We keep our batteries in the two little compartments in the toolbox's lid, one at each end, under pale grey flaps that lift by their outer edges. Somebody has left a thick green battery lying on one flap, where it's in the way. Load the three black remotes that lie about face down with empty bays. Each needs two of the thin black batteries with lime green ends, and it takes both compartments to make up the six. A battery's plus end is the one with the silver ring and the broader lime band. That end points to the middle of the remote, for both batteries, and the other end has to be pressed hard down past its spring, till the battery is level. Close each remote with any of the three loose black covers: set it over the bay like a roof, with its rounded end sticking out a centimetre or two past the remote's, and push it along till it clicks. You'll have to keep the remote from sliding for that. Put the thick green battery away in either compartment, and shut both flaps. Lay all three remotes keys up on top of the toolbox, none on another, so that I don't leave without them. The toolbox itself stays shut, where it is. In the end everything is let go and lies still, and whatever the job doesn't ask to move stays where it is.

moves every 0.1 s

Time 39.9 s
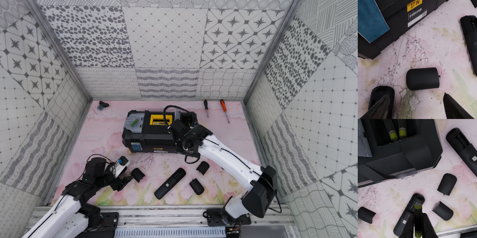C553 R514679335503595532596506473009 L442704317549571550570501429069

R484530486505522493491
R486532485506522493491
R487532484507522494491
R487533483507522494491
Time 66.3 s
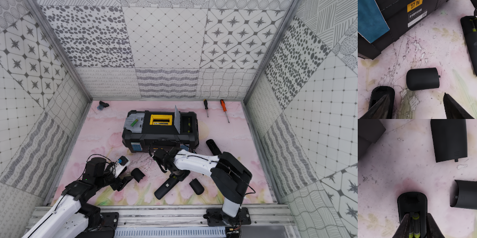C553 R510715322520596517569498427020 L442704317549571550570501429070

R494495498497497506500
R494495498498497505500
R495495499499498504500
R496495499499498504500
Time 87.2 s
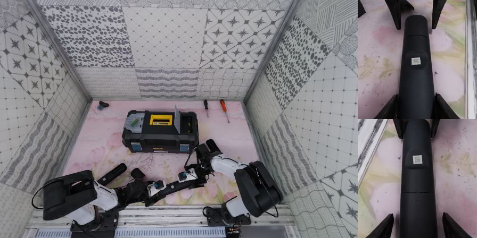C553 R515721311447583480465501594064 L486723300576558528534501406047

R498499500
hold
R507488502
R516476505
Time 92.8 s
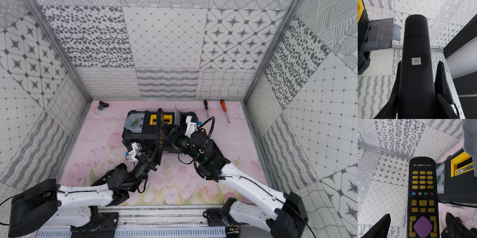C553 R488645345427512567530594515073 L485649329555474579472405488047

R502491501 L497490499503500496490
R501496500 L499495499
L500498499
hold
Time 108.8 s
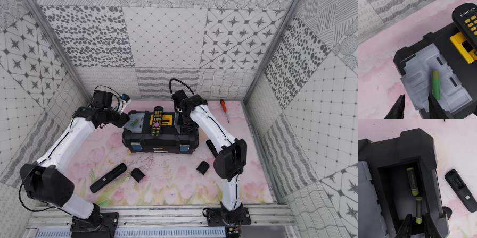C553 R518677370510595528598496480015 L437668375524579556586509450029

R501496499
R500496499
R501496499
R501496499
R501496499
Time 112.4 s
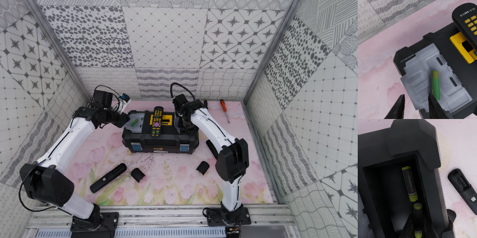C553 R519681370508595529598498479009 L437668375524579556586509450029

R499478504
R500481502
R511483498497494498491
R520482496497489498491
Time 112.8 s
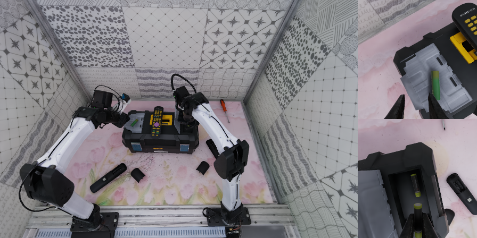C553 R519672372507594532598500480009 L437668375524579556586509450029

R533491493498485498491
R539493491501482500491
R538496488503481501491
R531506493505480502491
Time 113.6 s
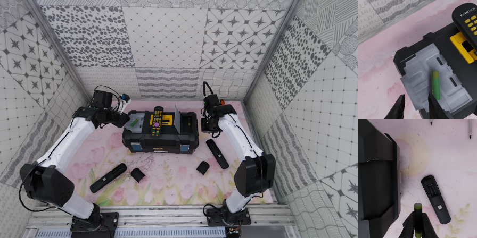C553 R544681366500595531600498504009 L437668375524579556586509450029

R508531508509482503491
R510530507510482503491
R513528508511481503491
R515526507511481503491
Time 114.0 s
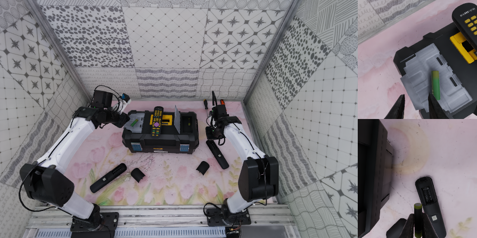C553 R551694365495594533599500516009 L437668375524579556586509450029

R514525508511481503491
R510523508511482503491
R506520507510483503491
R503515507509484503491
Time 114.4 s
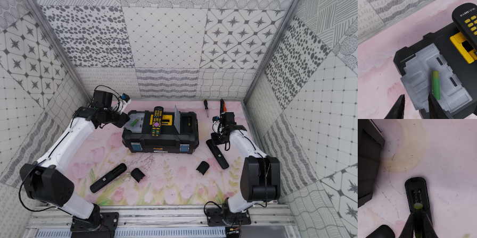C553 R558703365489593536596501528009 L437668375524579556586509450029

R500509507508487502491
R497509506507489502491
R495511504505491502491
R495513502503492502491
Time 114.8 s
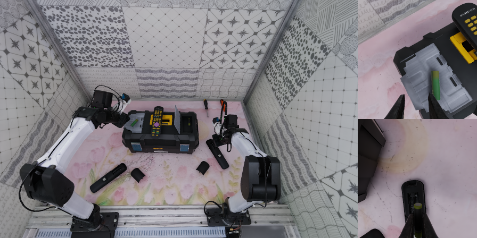C553 R559705366486590540594499535009 L437668375524579556586509450029

R496513502503493502491
R496515501502493502491
R496517499501494502491
R495518499500494502491
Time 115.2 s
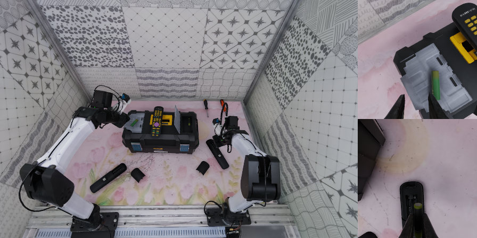C553 R559707366485590542593498538009 L437668375524579556586509450029

R495515499500495503491
R495512499500495503491
R495509499500496502491
R494509498500496502491
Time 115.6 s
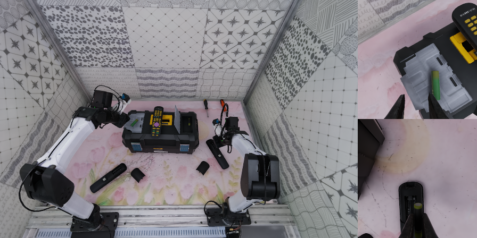C553 R560708367484589542592499539009 L437668375524579556586509450029

R494509498500496502491
R494509498500497502491
R495507498499497502491
R496504499
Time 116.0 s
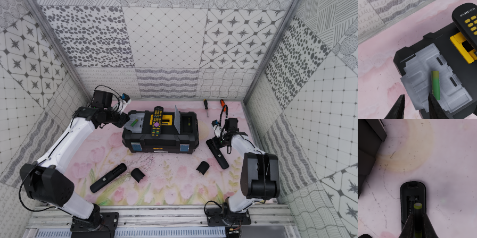C553 R559710366482589541591500541009 L437668375524579556586509450029

R497501500
hold
hold
hold
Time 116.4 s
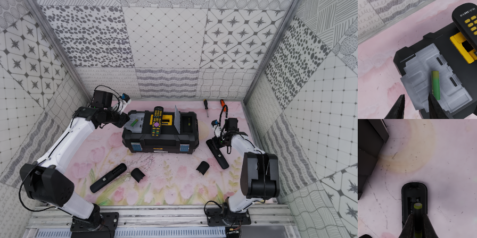C553 R558710366481589541591501542009 L437668375524579556586509450029

hold
R498506499
R497512499
R497517499500500500491
R498518501
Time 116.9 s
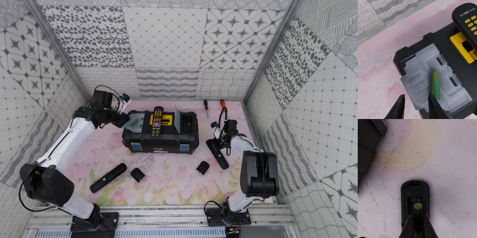C553 R558715365481590540591501542009 L437668375524579556586509450029

R500513500
R503508500
R503503500
R502500501
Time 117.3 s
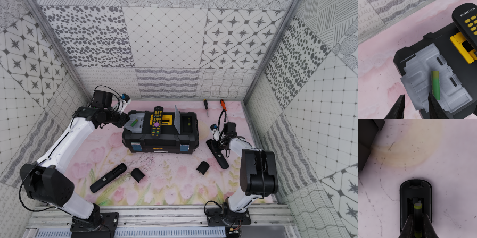C553 R558718365480589540591501542009 L437668375524579556586509450029

hold
R502499501
R502499500
hold
R502499500500501500514
R501499500500501500512
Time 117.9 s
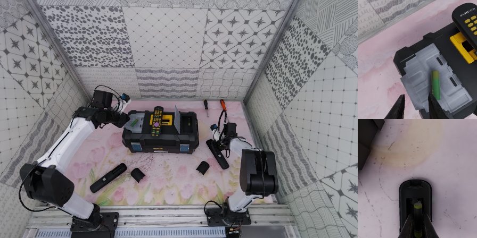C553 R558718365480589541591501542015 L437668375524579556586509450029

R501499500500501499510
hold
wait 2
R500490500
R501481500
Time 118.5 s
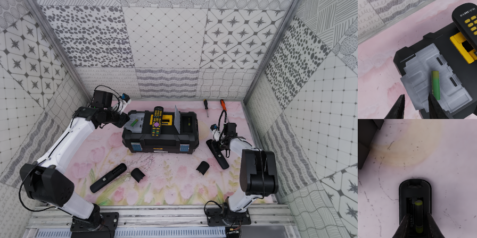C553 R558718364480590540591501542020 L437668375524579556586509450029

R501481501
R501482504
R498488508496500498500
R496493509492499496500
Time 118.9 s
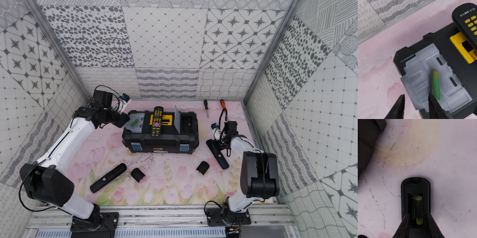C553 R559714365481590539591501542020 L437668375524579556586509450029

R496495512489499495500
R495501505489500496500
R496505499487500495500
R497505498486501495500
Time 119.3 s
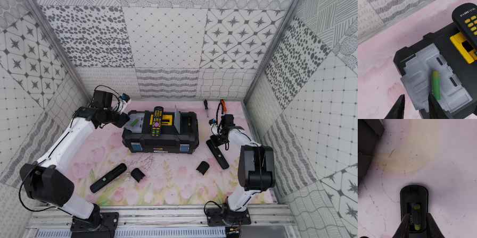C553 R557713368485594531590500543020 L437668375524579556586509450029

R497503503486501494500
R497503503487501495500
R498503498490501496500
R499503494493500497500
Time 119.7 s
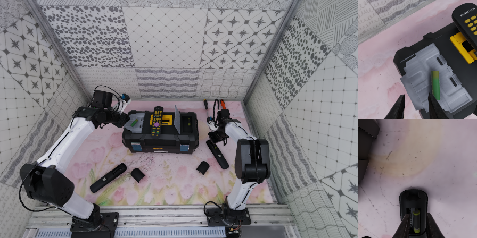C553 R557713370489597523591501542020 L437668375524579556586509450029

R500503494495500498500
R499502497496500499500
R498501499
hold
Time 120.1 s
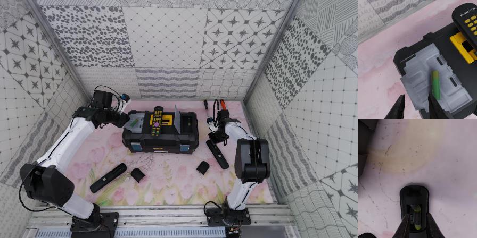C553 R557714369490597520591501542020 L437668375524579556586509450029

R498501501
hold
hold
hold
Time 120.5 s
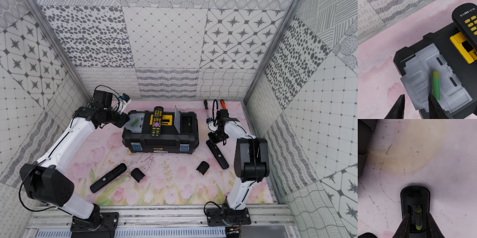C553 R557714369490598518591501542020 L437668375524579556586509450029

hold
hold
R500500500501500500486
R500500500501500500486
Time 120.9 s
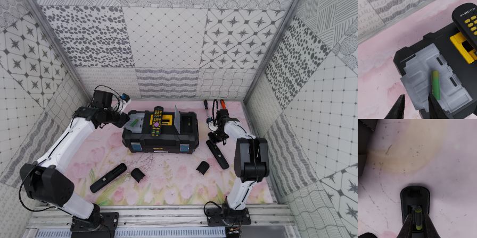C553 R557714369490598518591501542008 L437668375524579556586509450029

R500500500501500500494
hold
hold
hold
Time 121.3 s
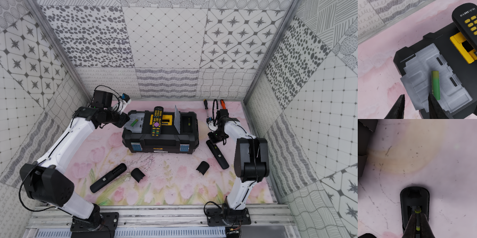C553 R557714370490598519591501542004 L437668375524579556586509450029

R500507499
R500513498
R500515497
R500514498
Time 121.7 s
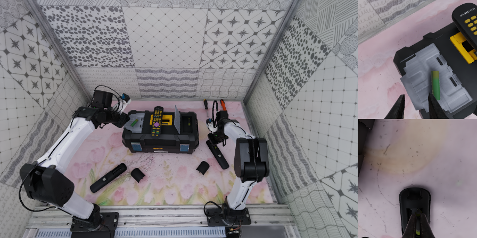C553 R557716369490598520591501542004 L437668375524579556586509450029

R503520492495501499500
R506526484491501498500
R507532476487501497500
R508540468483501497500
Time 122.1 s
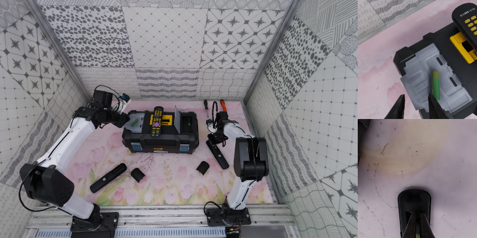C553 R557718369490598520591500542004 L437668375524579556586509450029

R508546462480502497500
R509547458478502497500
R509547458478502497500
R508546458478501497500
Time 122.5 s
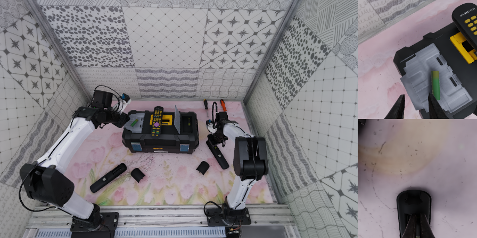C553 R557719369491598519591501542004 L437668375524579556586509450029

R504533469484500498500
R501519480490500499500
R500504490496500500500
R499489501501499501500
R499476501
R499463501
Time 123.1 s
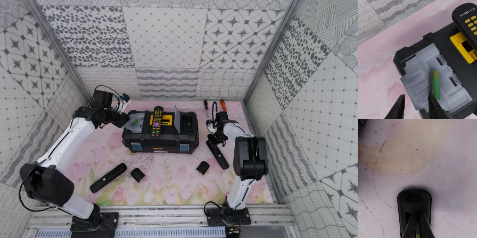C553 R557717369491598517591501542004 L437668375524579556586509450029

R500465501
R500472501
R500485497
R500491496
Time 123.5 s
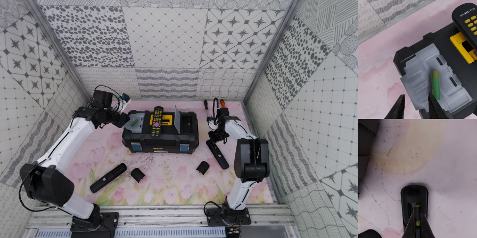C553 R557711369491598518591501542004 L437668375524579556586509450029

R500492498
R500491500
R500491501
R500492503
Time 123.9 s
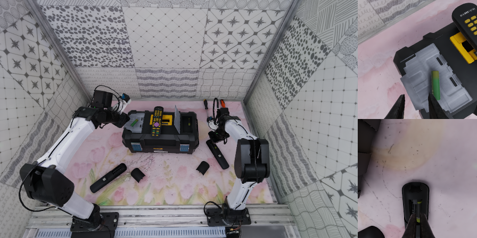C553 R557710369491598517591501542004 L437668375524579556586509450029

R500494503
R500498501
hold
hold
hold
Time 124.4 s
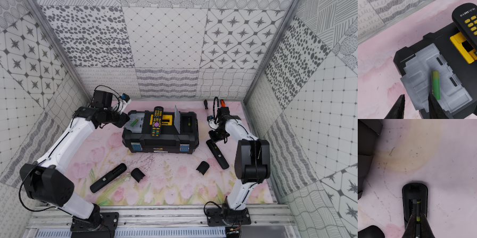C553 R557709369491598519591501542004 L437668375524579556586509450029

R495483501501503500511
R491465503502506500511
R478448509503511499507
R468440513504515499500
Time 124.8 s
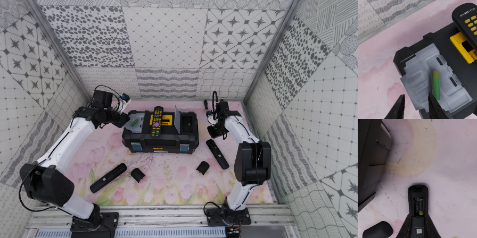C553 R552697373491597524592499539014 L437668375524579556586509450029

R465441510502517499500
R469445505499519499500
R471452504497520498500
R471461505495521497500
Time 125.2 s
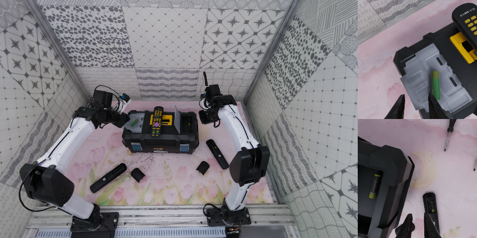C553 R538672378491593535596499528014 L437668375524579556586509450029

R468488504492520496500
R470508502491518495500
R476521500490516495500
R482522503492514495500
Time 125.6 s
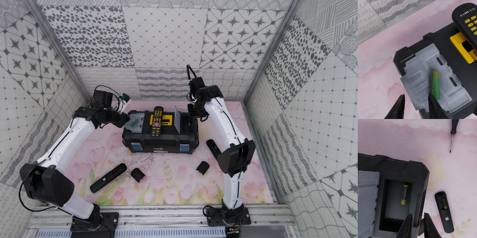C553 R525668380496595532599499516014 L437668375524579556586509450029

R490517505495512496500
R493517505497511496500
R494518504498510495500
R493520506498508495500
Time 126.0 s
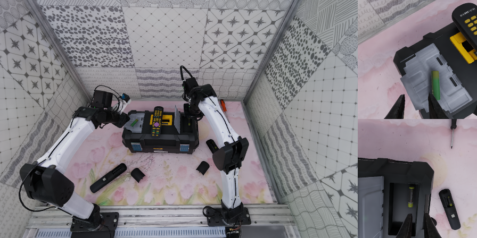C553 R522669380500595531600498508014 L437668375524579556586509450029

R493520507499507496500
R495520508499507496500
R496519508499507496500
R494520509499506496500
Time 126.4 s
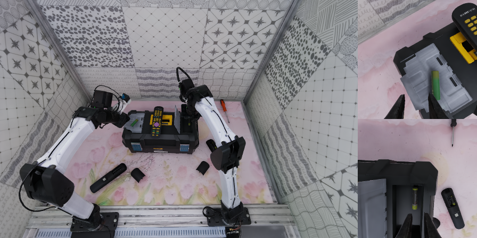C553 R520671380502595531600497504014 L437668375524579556586509450029

R494520509499505496500
R496518507499504497500
R499515506499504497500
R500513507500503497500
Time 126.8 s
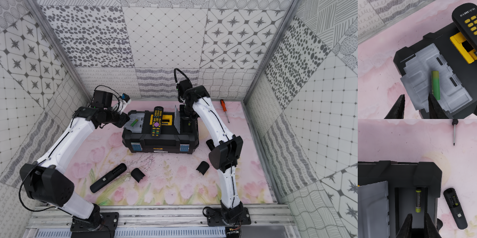C553 R518672380503595530600496502014 L437668375524579556586509450029

R500513507500503497500
R500513507500503497500
R500513507500502497500
R500513506499502497500
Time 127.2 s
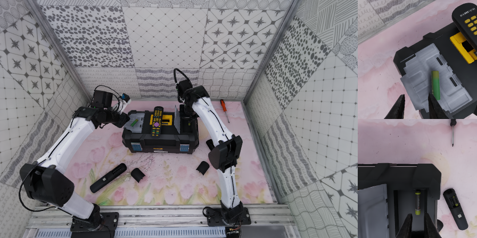C553 R519673381504595531600495501014 L437668375524579556586509450029

R500511504
R500507501
hold
R500497499
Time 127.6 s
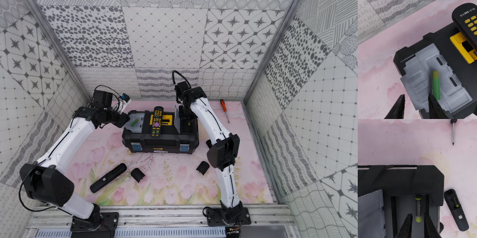C553 R518676382507595530600493500014 L437668375524579556586509450029

R501497499
R501497499
R501497499
R500497499
R501497499
R501497499
R500497499
R500498499
R500497499
R500498500
R500498500
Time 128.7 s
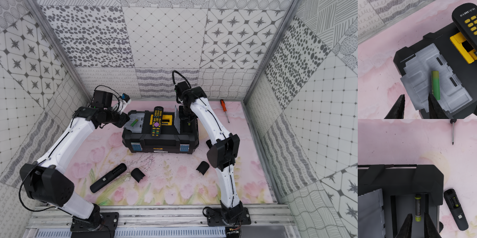C553 R519676382507595529600493500014 L437668375524579556586509450029

R502504500 L513503499502500498500
R503510501 L522505499503501497500
R504513501501501501500 L527507499504501497500
R502512503 L520509500504500497500
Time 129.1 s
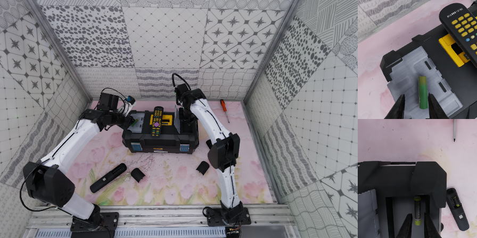C553 R519680381508596527600492500014 L444671374528578556584508447029

R501509504503501502500 L511508502505498496500
R500506505503500502500 L505507502505497497500
R500505504503500502500 L502503502505497497500
R501503503 L501497503506498498500
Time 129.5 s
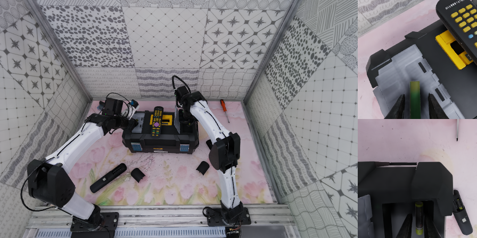C553 R519683382507596528600493500014 L446677374529577556585507447029

R501502502 L499496503506498498500
R501501502 L498497502505498499500
L497499501504498499500
L497499501504498499500
